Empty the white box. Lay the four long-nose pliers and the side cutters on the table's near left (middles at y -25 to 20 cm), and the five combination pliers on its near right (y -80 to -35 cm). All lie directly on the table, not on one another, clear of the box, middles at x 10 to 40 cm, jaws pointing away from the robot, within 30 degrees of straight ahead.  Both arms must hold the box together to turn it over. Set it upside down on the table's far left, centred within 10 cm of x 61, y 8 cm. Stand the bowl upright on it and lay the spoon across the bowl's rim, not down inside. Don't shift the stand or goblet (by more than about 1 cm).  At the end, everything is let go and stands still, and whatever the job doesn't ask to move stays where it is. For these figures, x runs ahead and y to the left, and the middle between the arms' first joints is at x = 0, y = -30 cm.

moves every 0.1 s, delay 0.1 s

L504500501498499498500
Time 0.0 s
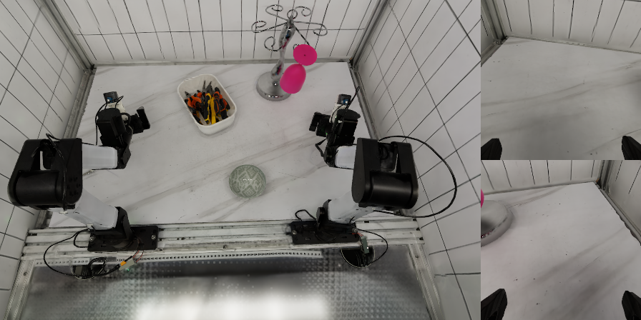C562 R581688392515540590598504482094 L405685395485536592598494519094

L508499502496498497500
L518498505492495493500
L527492509489492490500
L538489512484488485460
L542491511479484481460
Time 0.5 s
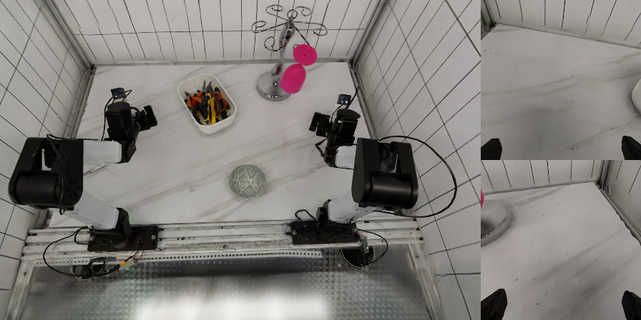C562 R581688392515540590598504482094 L416684399488546588597487521076

L546498507473480479460
L547510503467478478476
L548520498461477478485
L548522494459477478500
L547518491459477478500
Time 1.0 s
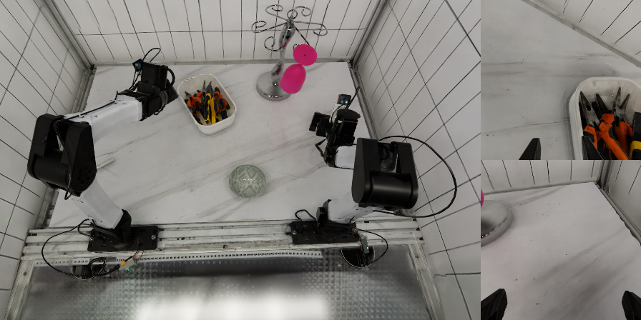C562 R581688392515540590598504482094 L439677410492568573586467540031

L548516487460479478500
L542516483463482481500
L536516480466484484500
L523515477472488489500
L515513477477491492500
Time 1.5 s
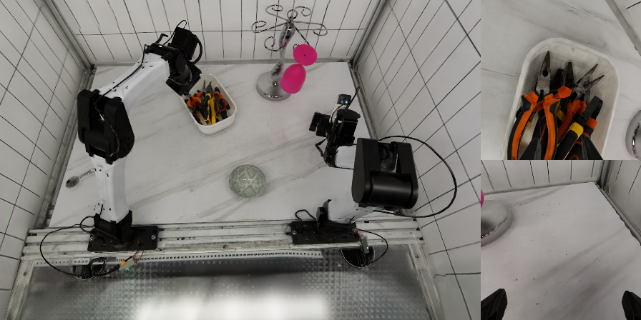C562 R581688392515540590598504482094 L459677416503589546565463567031

L505512477483494497500
L501509482488496499500
L499508485492498501500
L499507489494499501500
L500506491495500502500
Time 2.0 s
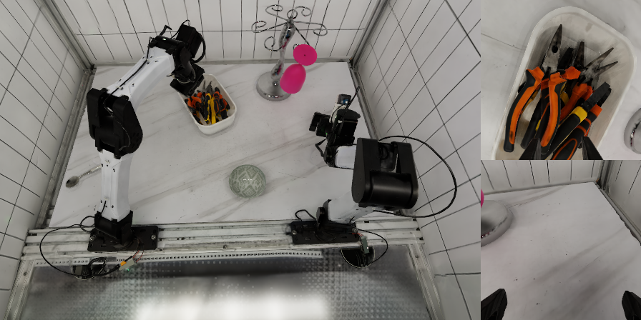C562 R581688392515540590598504482094 L462678412507594535558468575031

L500506492495500502500
L500505493496500502500
L500504496
L499502498
hold
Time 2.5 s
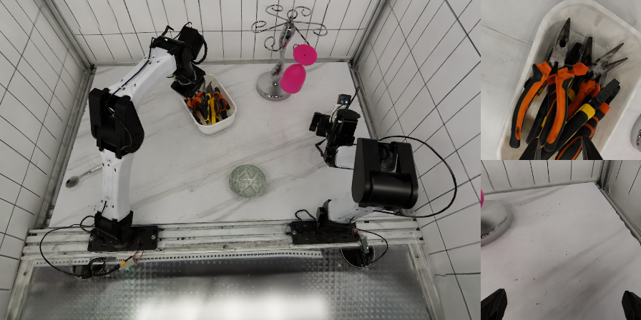C562 R581688392515540590598504482094 L462680410505595531558472576031

hold
hold
L500499502
hold
hold
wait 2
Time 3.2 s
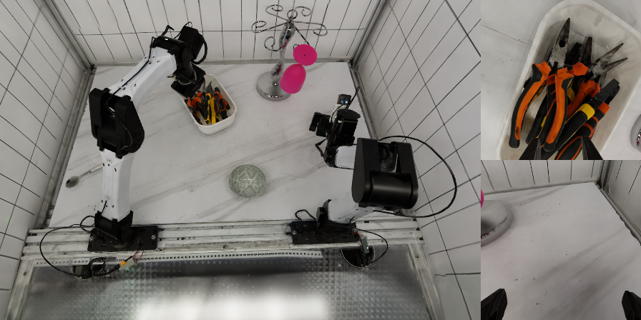C562 R581688392515540590598504482094 L462680410505595531558472576031

L499504501
L500508503500499501500
L500518506500497502500
L500528509500496503500
L500534512501497503500
L500536512501498502500
L500530510
L499523510
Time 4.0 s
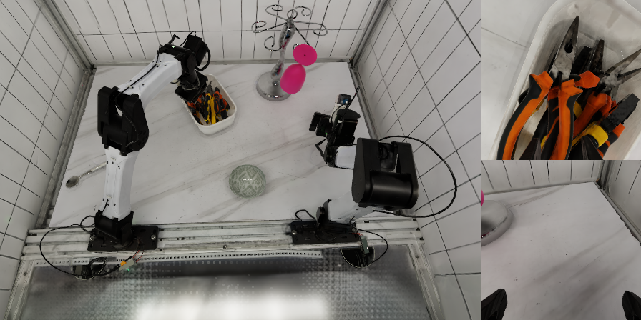C562 R581688392515540590598504482094 L463691413503596529557475578031

L498514509502499501500
L498509507
L497507504
L497505503
L496503503
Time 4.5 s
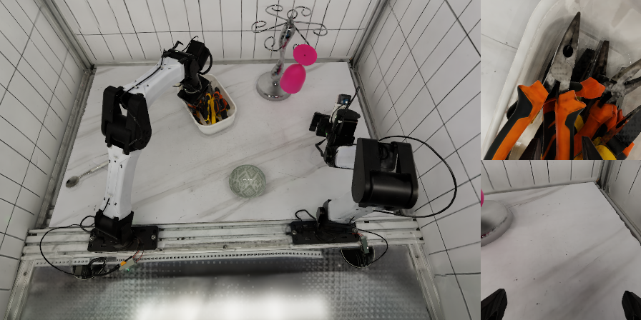C562 R581688392515540590598504482094 L463694414503596529557474578031

L496503503
L496503502
L497503501
L497503500
L498502500
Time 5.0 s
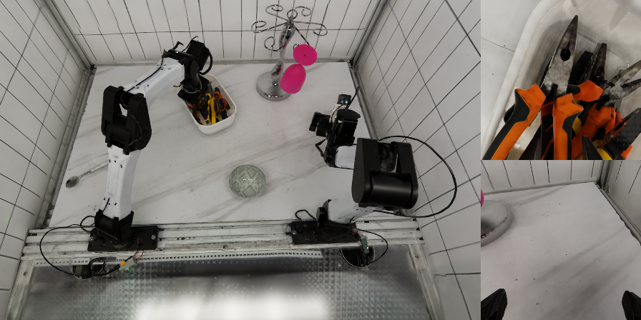C562 R581688392515540590598504482094 L463695415503595530557474578031

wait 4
L499500500
L499500501
L498500502
L498499503
L497499503500500500468
L497498502500500500468
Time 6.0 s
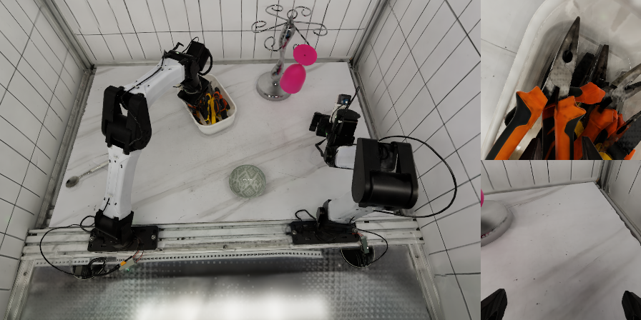C562 R581688392515540590598504482094 L463695415502595531557474578022

L496497502500500500486
L496498501500499500486
L496495501500499502486
L496492501501500503490
L496483501504501509490
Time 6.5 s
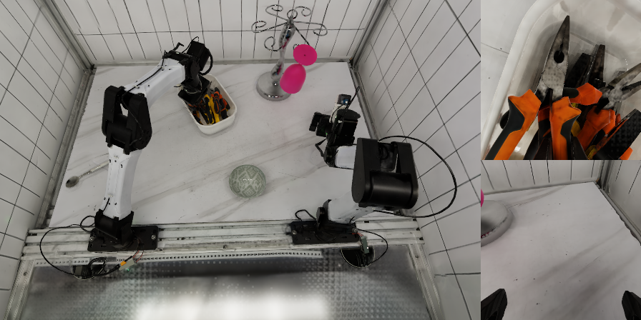C562 R581688392515540590598504482094 L463695416502595531557473577014

L496475502507503515490
L495468502510503520490
L492462504513503523490
L491468504511502518490
L491473505509502513490
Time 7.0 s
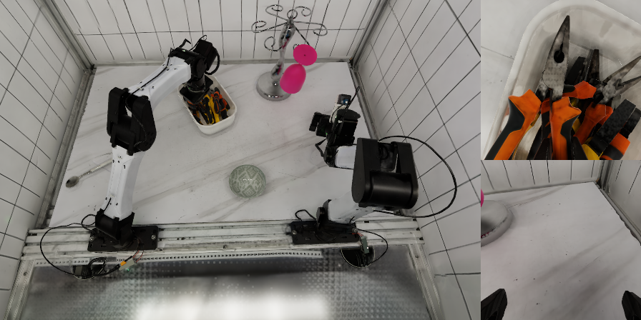C562 R581688392515540590598504482094 L463691415489593535563479575014

L493478506507501508490
L495479506506501505490
L496479507506500504490
L496480508506500503490
L496482508506500503490
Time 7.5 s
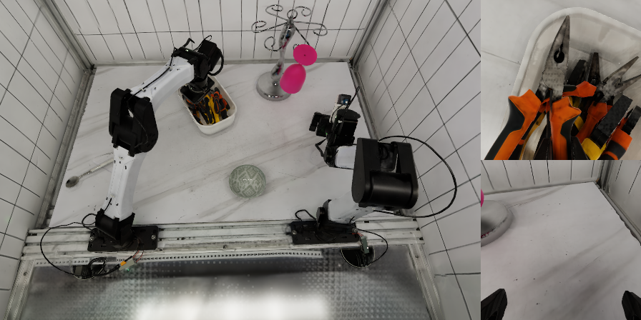C562 R581688392515540590598504482094 L462689414484592536566483573014

L497484507506500503490
L499487505505500502490
L500490503503501500490
L502492502
L502492502
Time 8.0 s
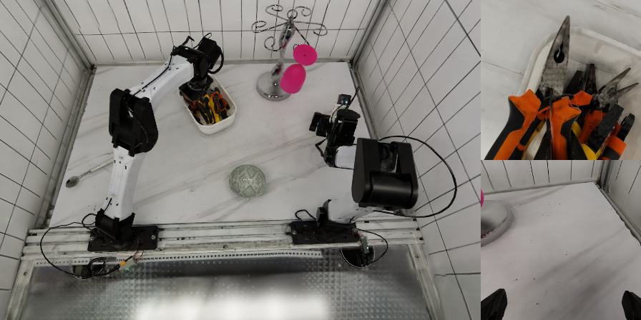C562 R581688392515540590598504482094 L461687415480590539566483573014

L503493501
L503494501
L502495500
L502495500
L502495500
L502496500
L502496500
L501496500
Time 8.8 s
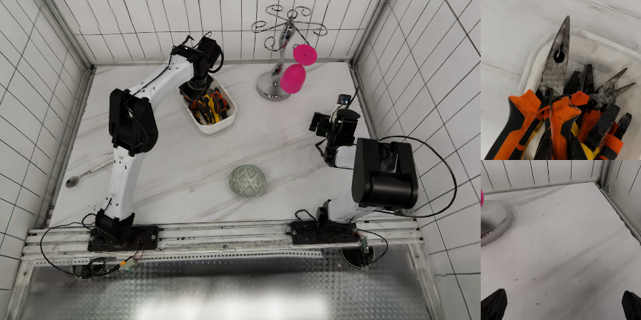C562 R581688392515540590598504482094 L461686416480590540567482572014

L501497499
hold
L501502499
L501504499
L500504499
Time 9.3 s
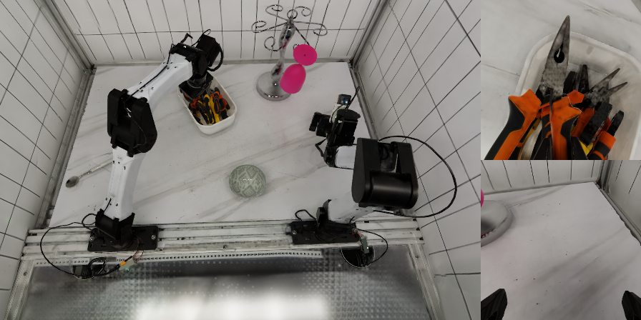C562 R581688392515540590598504482094 L461684416482589541566480572014

L500504499
L500504499
R494500499499499501500 L500502499502500500490
R488499498498498502500 L499499499505500499490
R473498496495496504500 L495495492509501498490
R459495495494494505500 L492486488513502497490
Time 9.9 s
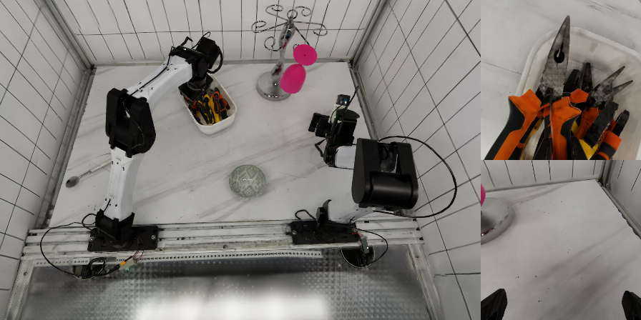C562 R579688392514542590598504483094 L461686415482589541567480572014

R444493495491492508500 L486483477514506498490
R437492496489491509500 L482483471515509500490
R432492499487492510460 L476496462512514504490
R432494500485493510460 L473508457508517508490
R433497504484494510461 L472521457506520512490
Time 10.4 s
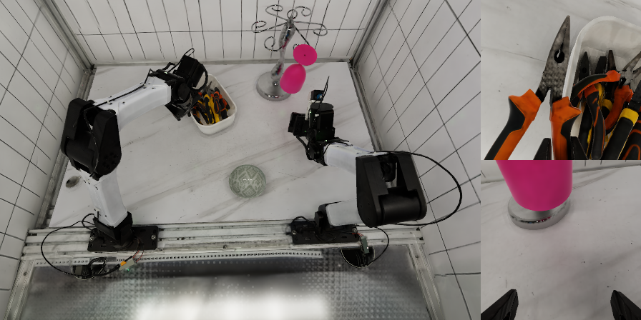C562 R550684391492553585599513501055 L451685394488586550575475561014

R434500507484494509481 L472529459504522514490
R435503512484494509490 L476535468504521513490
R435501515484494508500 L480536476504519512490
R434498521485494509500 L489534490505515508490
R432497523486493509500 L494531499506511505490
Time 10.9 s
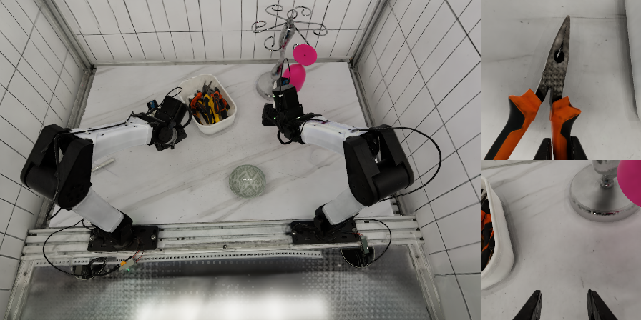C562 R525683396479564574597522509037 L441699376488586550590488542014

R432498524487492509500 L498523508507506502490
R432500525486492508500 L500520511506503501490
R433500526486492508500 L501516511504501501490
R434499527486491508500 L500514508
R442501522487492507500 L498511505501499501516
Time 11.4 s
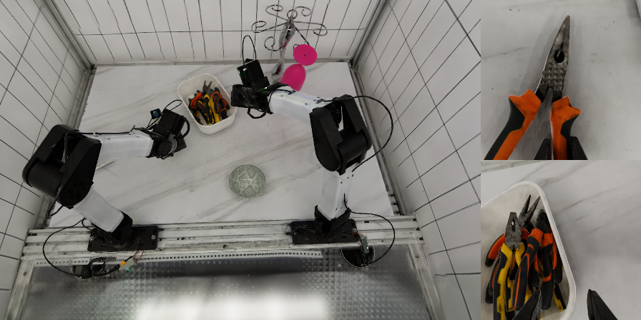C562 R495680411463570561592535516037 L441706376491583555593488534014

R449503517488492505500 L497510503501499501516
R463505508489494503500 L496511502500499502514
R472506503491495502500 L494513499498499503500
R485506497492497501500 L493511496497499503500
R492505495494498500500 L493508493497499503500
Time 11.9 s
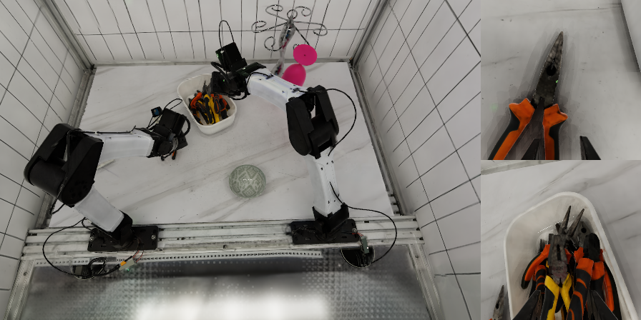C562 R480680418456572553589541519037 L442706378492581558593486534029

R495504494496499500500 L495494492497499503500
R495503496 L497482491498499502500
R494502497 L498464491
R494502498 L500449494
R495501498 L500449496
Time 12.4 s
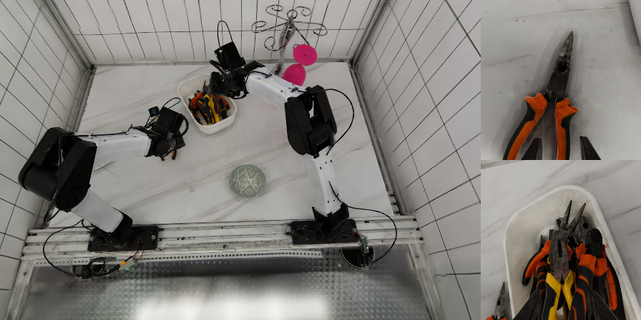C562 R480681417456574551589541518037 L440701376490582557593488534029

R496501499 L499459492497499501500
L497480489495499503500
L497492488494499503500
L498498490496499502500
L499497494
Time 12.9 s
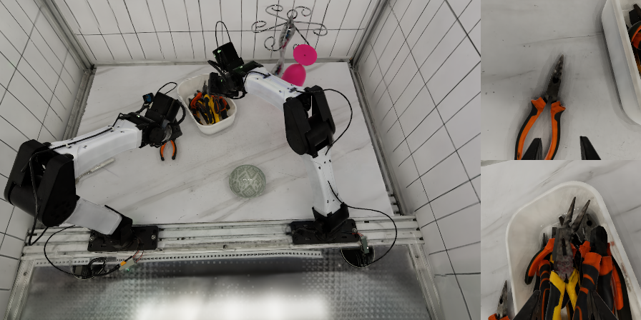C562 R479681417455574550589541518037 L440688376489582557593488534029

L501495497
L502495498
L502494498
L502494499
L501495500
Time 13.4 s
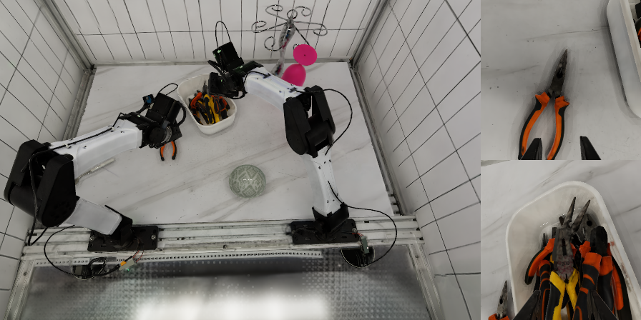C562 R479681417455574550589541518037 L440688375489582556593489535029

L500498500
hold
hold
hold
R498502503499500501500
R495504505
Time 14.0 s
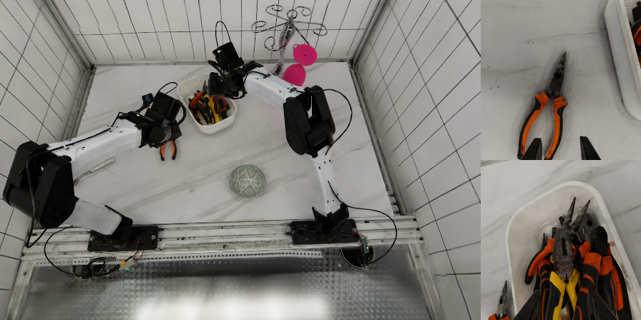C562 R479681417455574550589541518037 L440687375489582556593489536029

R490511511498499502500
R486518514497499503500
R484523515497499502500
R485526515497500502500
R488521511
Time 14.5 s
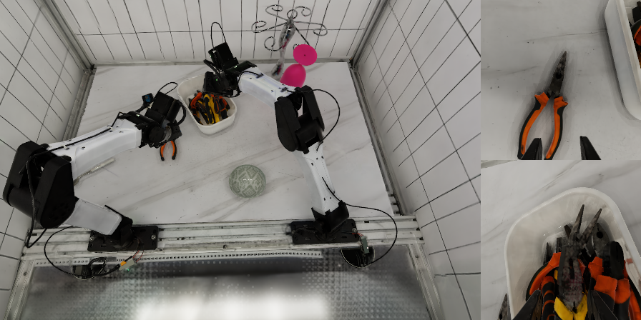C562 R473688423453574548588544519037 L440687375489582556593489536029

R491515508
R494507504
R495502503
R497500501
hold
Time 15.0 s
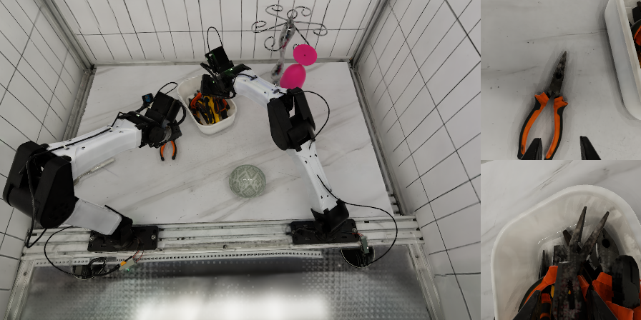C562 R471692425452574548588545518037 L440687375489582556593489536029

hold
hold
R502503500500500500463
R504504500500500500463
R503503500500499500476
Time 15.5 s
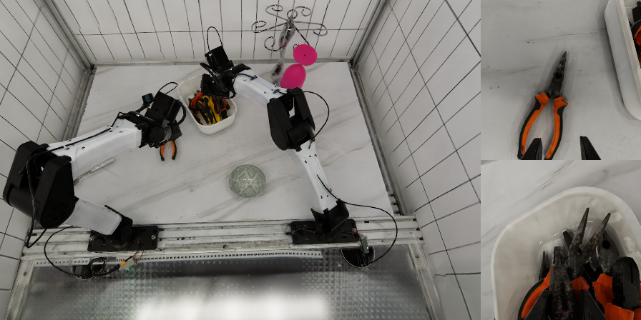C562 R471692426453574548588545518025 L440687375489582556593489536029

R503503500500499500476
R502501500500499500476
R500498500
R495488500
R490478500
R487468500
R484459499
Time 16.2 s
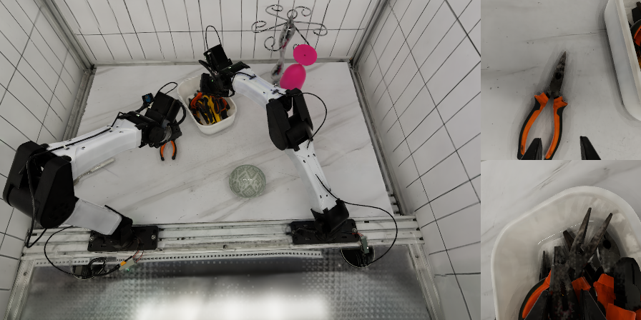C562 R469691426453576546588544517025 L440687375489582556593488536029

R488462499
R495469500
R501481501
R504488503
R503488505502502501490
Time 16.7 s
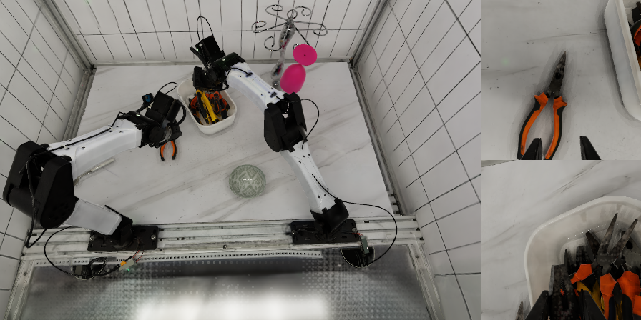C562 R465684424452576544588544519025 L440687375489582556593488536029

R502485507503502502490
R501481508504502503490
R500479508505502503490
R501481507505502503490
R501484506504501503490
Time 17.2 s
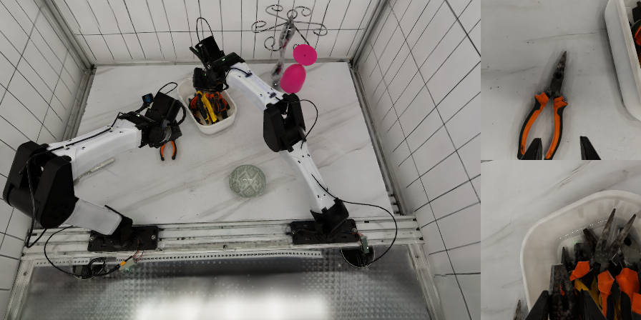C562 R465685424453577544588544518025 L440687375489582556593489536029

R500485505504501502490
R499486503503500502490
R499488502502500502490
R500488502
R499488502
R499488501
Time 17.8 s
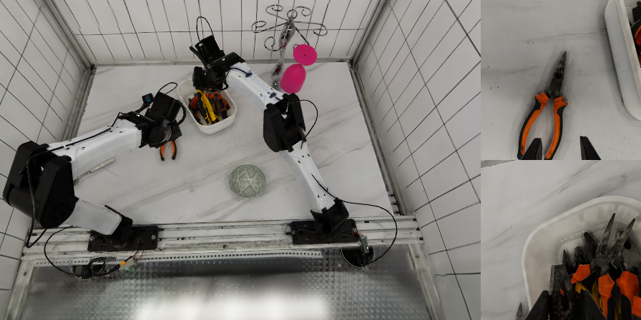C562 R465684425453576545588544518025 L440687375489582556593489536029

R499490501
R500493500
R500496500
R501498500
hold
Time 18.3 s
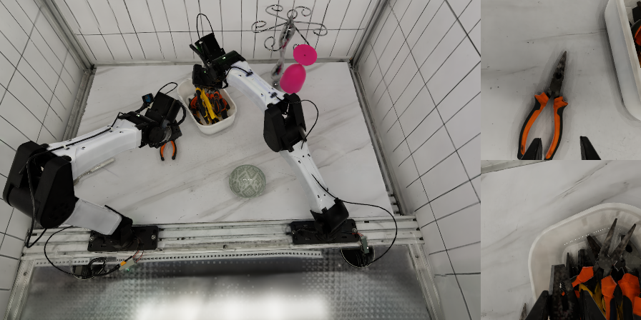C562 R465681425452575546588545518025 L440687375489582556593489536029

hold
hold
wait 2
R502498496 L502500503499504500500
R504495493 L503499507498507501500
R513492483500500499490 L506499511497516502500
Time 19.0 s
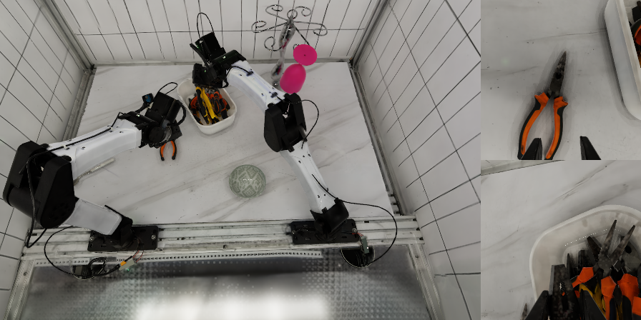C562 R465680425452574547587545518025 L440687375489582556593489534029

R520491475500501498490 L509498516496524502500
R531494463500501497490 L512495520495534503500
R537494459502502496490 L515492523494542503500
R546500456503503495490 L520492527494546503500
R551504457504503494490 L523493530493548503500
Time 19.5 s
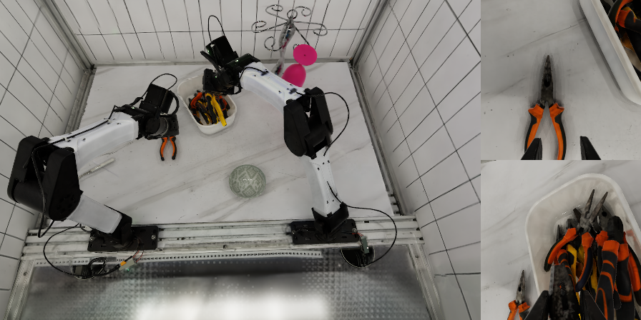C562 R477675410455576546589543517025 L441688380501586551600496506029

R557510460504504493490 L527496539493545503500
R561514462503504491490 L530497547493542503500
R566517466503504490490 L531498556494536502500
R568519468502504488490 L531499559494531502500
R571522472501504487490 L527500553494525501500
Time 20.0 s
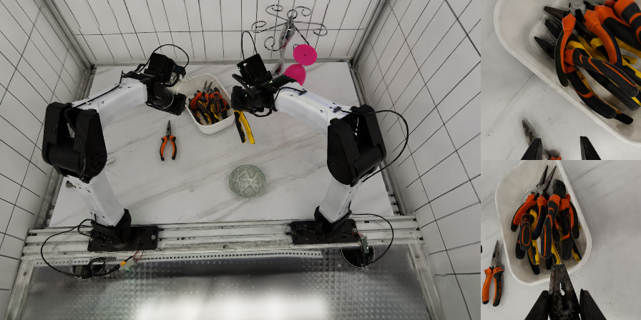C562 R502672393463577552592537512025 L449686402518589541592500460029

R573524475501504486490 L523501544493520501500
R576528481500503485490 L515503526493515500500
R578531484499503484490 L509503515493511499500
R578532492498503483490 L503505501493507499500
R577534496497502482490 L501503497494505498500
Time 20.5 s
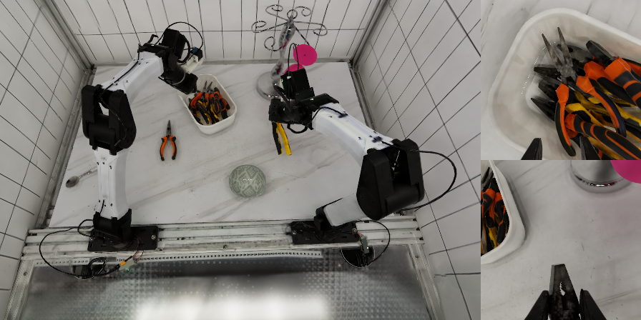C562 R537675385479578560597524503025 L457686421523591535582502443029

R575535504497501482490 L500503495495503498500
R574536509497500483490 L500502497496502497500
R571536514497500483490 L501502500497502497500
R569539519496500484490 L501501501498501497500
R567544523495499484490 L501502501498501497500
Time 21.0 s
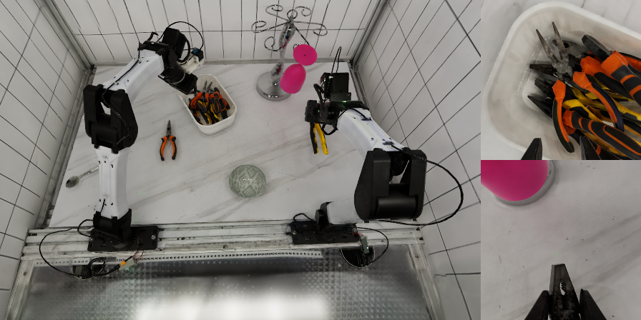C562 R566679390499577563599507493025 L457686419523592532581500441029

R567543526495500485490 L501502499
R558540527497499486490
R550536529499499488490
R534538523500497490490
R522542517498497493490
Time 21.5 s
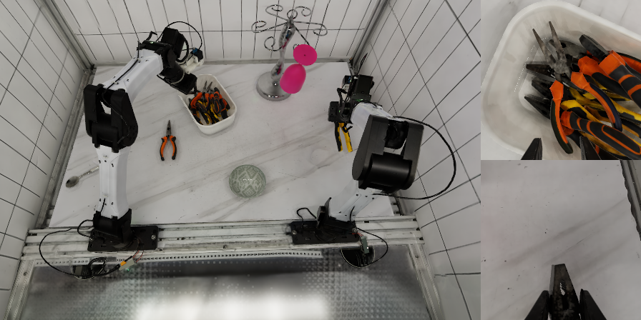C562 R591691399513578562599493487025 L457687419526592530580497441029

R511542509497497495490
R505541503497498497490
R501536499496498498490
R499534495495498499490
R498532493493498499516
